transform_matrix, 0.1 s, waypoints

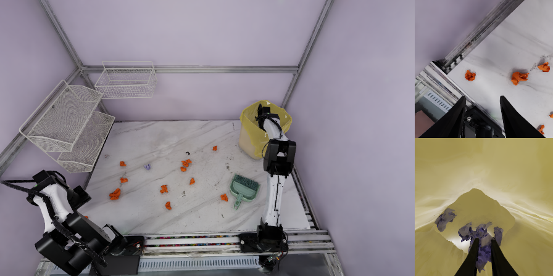R 519 -388 65, 22 -12 -97, -15 -98 9, 17. L 141 470 120, 13 15 -98, 74 -67 0, 52. Camera -130 -48 897, 63 -3 -78, -3 -100 2
right matrix: 0.964 -0.147 0.223 0.519 -0.121 -0.985 -0.123 -0.388 0.237 0.092 -0.967 0.065; gripper: 0.017
left matrix: 0.655 0.745 0.131 0.141 0.729 -0.668 0.151 0.470 0.200 -0.003 -0.980 0.120; gripper: 0.052

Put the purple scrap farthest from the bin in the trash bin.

right matrix: 0.964 -0.147 0.223 0.519 -0.121 -0.985 -0.127 -0.388 0.238 0.096 -0.967 0.068; gripper: 0.015
left matrix: 0.658 0.741 0.135 0.142 0.725 -0.671 0.153 0.471 0.204 -0.002 -0.979 0.120
